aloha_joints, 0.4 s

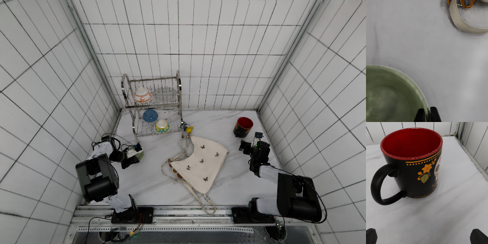R joints -9 78 23 30 2 4, 370 -366 99, 89 -17 -43, -20 -98 -3, 92. L joints 25 93 56 -57 36 93, 267 322 65, 20 -56 -81, -92 -39 4, 5. Camera -124 56 882, 65 -1 -76, 0 -100 1
[0.442, 1.617, 0.977, -1.002, 0.628, 1.620, 0.06, -0.148, 1.369, 0.403, 0.527, 0.033, 0.062, 1.00]

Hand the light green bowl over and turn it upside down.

[-0.002, 1.300, 0.983, -1.008, 0.610, 1.137, 0.00, 0.003, 1.028, 0.714, -0.231, -0.128, -0.114, 0.47]
